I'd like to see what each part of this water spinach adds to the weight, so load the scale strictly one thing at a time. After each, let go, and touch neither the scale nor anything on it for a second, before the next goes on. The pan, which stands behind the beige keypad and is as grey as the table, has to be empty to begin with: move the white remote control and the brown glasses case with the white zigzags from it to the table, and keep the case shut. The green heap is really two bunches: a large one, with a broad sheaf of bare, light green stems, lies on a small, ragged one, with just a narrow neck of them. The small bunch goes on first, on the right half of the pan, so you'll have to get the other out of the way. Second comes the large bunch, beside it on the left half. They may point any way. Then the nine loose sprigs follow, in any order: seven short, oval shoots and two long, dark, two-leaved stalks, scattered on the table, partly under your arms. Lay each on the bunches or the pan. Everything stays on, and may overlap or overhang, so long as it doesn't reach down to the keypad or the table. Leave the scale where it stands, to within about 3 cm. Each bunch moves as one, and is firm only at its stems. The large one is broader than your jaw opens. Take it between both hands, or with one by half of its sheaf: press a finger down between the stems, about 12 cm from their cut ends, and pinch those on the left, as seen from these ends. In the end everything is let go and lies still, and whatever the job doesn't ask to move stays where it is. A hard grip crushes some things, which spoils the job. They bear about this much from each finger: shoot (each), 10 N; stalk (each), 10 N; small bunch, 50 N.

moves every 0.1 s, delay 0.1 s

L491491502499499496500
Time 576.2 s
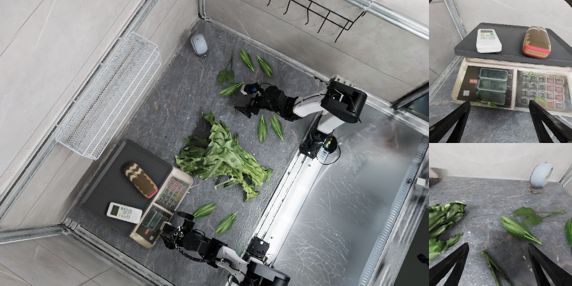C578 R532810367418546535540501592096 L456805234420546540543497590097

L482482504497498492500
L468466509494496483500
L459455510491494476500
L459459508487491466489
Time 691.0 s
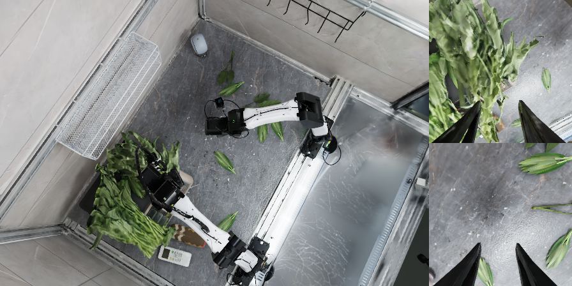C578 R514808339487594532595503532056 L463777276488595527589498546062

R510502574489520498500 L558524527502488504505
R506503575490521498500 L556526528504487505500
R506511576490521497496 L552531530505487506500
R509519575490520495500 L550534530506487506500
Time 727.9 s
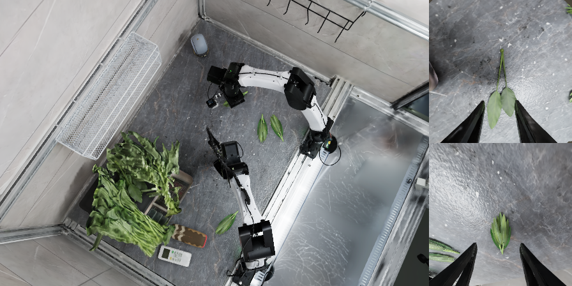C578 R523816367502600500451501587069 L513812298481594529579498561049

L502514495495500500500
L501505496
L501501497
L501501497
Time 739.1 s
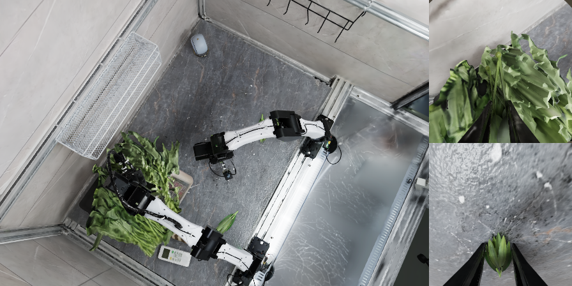C578 R510827304502600502406503467043 L421782281463581546589517542026

R499495499 L502505499
R499495500 L502505499
R499495500 L502506499
R500495500 L501506499
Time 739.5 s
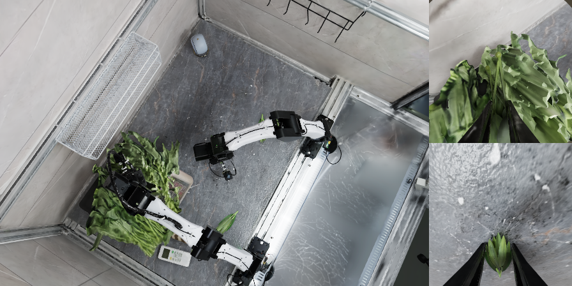C578 R509827304502600502406502467043 L421782281463581545589516542026

R500495500 L501506500
R499495500 L500505500
R500495500 L500505500
R500496500 L500504501
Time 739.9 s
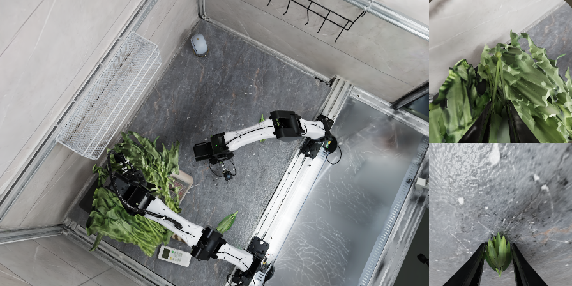C578 R509827304502600502406502467043 L422782281464582545589516542026

R500497501 L499505501
L499504501
L499504500
L500505501
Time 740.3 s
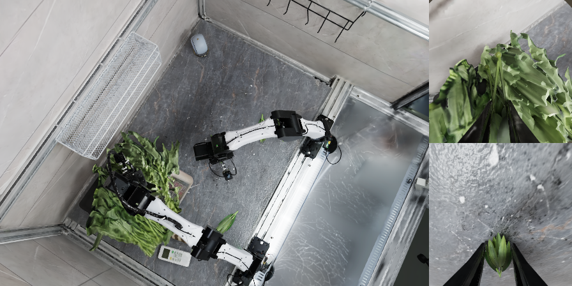C578 R509825304501600501406501467043 L422781281464582545589516542026

L500507500
L500506500
L500505500
L500504500
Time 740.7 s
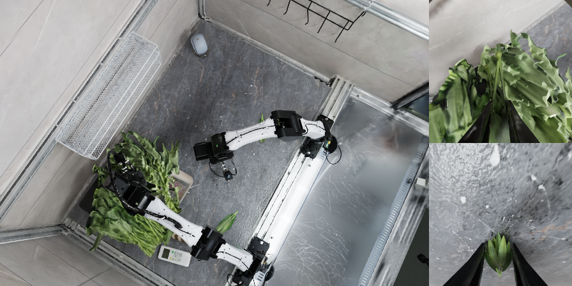C578 R509825304501600501406501467043 L422782281464582545589516542026

L500503500
L500502500
hold
hold
R500501500500500500514 L500502500500500499518
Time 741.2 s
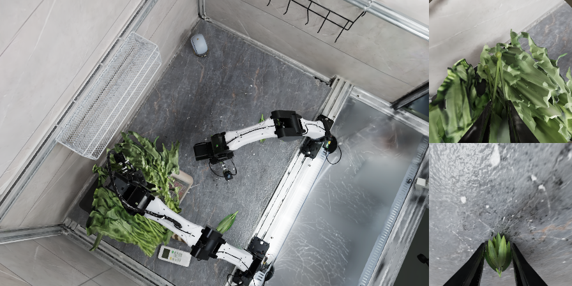C578 R509825304501600501406502467043 L422783281464582545589516542026

R500501500500500500514 L500502500500499499518
R500501500500500500509 L500501500500500500510
hold
hold
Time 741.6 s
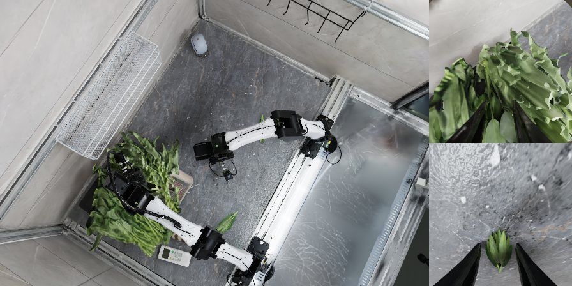C578 R509825304501600501406502467056 L422783281465582545589515542043

hold
hold
hold
R500487500500501500500 L504485497
R500473500500502500500 L508471494
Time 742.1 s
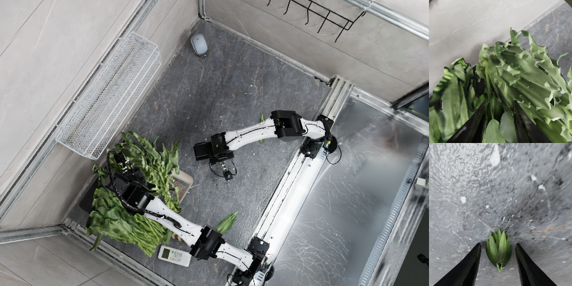C578 R510825304501600501406502467056 L422784281465582545589515542043

R504460507501508501500 L518463494500500500500
R508451514502514503500 L527457495
R521448532503525505500 L547468497499501499500
R529449548505534506500 L565472501499501499500
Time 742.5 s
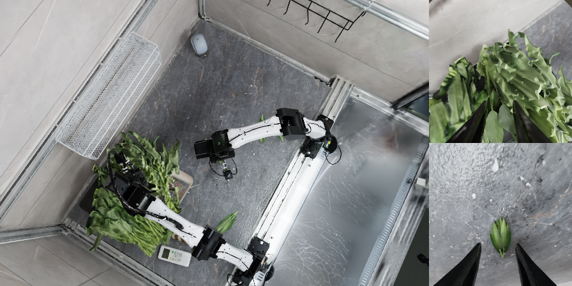C578 R510815304499600501404500474056 L425780280467584544590513542043

R539457562506545507500 L580480507499501499507
R540464568507552509500 L580485513501501501507
R538471565506555511506 L578495515502499501511
R534474562505556513506 L574504515501498501508
